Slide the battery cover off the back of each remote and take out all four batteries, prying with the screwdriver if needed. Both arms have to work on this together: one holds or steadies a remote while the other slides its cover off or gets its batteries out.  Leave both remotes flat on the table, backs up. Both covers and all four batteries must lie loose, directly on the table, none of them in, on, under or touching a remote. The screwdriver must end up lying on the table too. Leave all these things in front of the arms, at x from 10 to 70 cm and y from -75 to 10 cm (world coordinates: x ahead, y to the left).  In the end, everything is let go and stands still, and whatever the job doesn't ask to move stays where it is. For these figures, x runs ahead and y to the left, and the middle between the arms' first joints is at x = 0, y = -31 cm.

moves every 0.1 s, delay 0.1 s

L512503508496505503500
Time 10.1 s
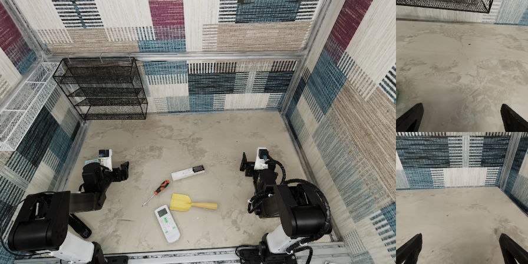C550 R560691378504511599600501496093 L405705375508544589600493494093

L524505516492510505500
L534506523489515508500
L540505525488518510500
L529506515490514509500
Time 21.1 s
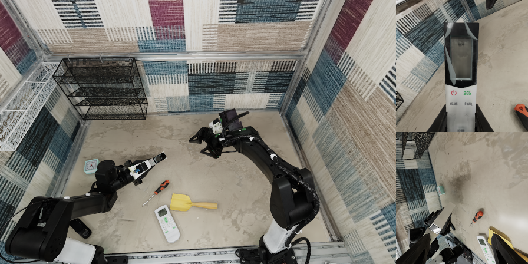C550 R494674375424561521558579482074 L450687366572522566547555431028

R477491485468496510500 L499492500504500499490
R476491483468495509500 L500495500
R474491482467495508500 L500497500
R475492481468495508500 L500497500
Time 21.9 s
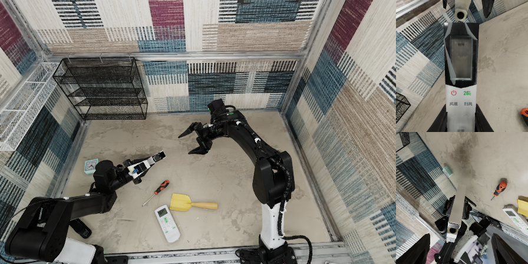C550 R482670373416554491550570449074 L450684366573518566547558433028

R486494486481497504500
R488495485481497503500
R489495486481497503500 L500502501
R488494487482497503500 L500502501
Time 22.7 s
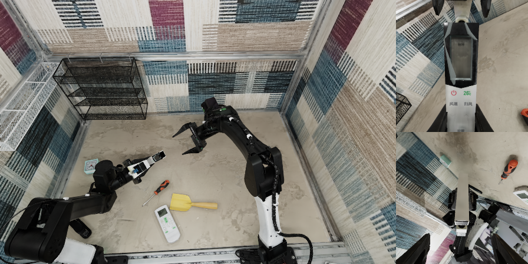C550 R477669371415547479549559436074 L450684366572518567547558434028

R496496490493498502500
R496497490493498501500
R497498491494498501500
R498499494496499501500
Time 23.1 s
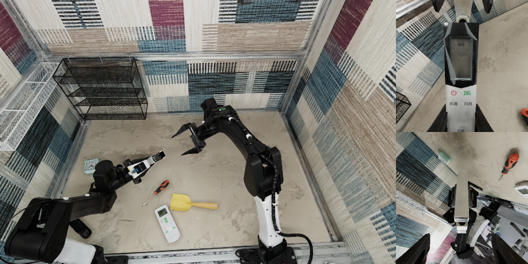C550 R476668370414546476549557434074 L450684366572518567547558433028

R500500498
hold
hold
hold
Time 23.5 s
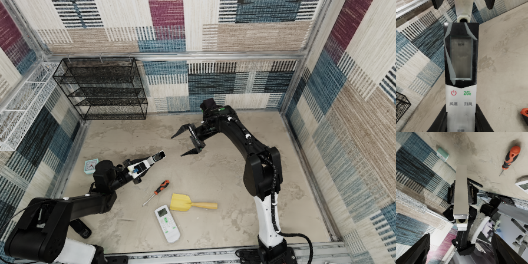C550 R476667368414544474549555432074 L450684366572518567547558433028

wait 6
R492502496
R484502491501500499500
R476501486502500498500
R474495485505500499500
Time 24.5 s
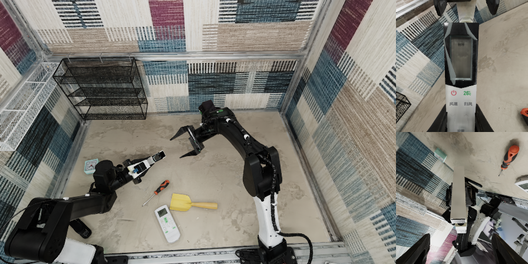C550 R474670367415544473549552431074 L450684366572518567547558433028

R477490489507501499500
R484486495509502500500
R488483499509503501500
R491484499509503501500
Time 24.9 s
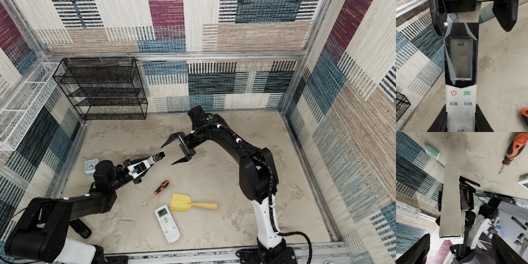C550 R466673362416546470552550431074 L450684367572518567547558433028

R492485499508503501500
R492486499508502501500
R492486499508502501500
R492486499508501501500
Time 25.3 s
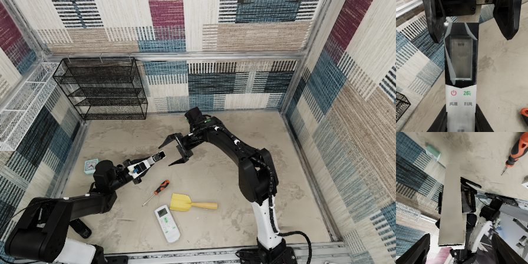C550 R464674361416546471551551431074 L450684367572518567547558433028

R494486499508501501500
R496485500507501501500
R498485501507502501500
R499486501507502501500
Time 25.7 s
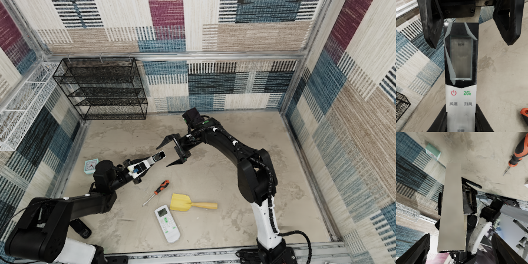C550 R462674361416546472551551431074 L450684367572518567547558433028

R499486501507502501500
R500485500507501501500
R500484500507501501500
R500487500505501501500
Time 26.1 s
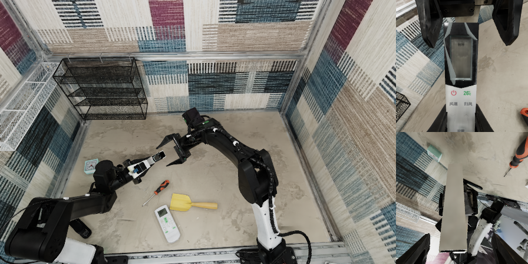C550 R462673361416547474551553432074 L450684367572518567547558433028

R500493501503500501500
hold
R500504501
R500504501
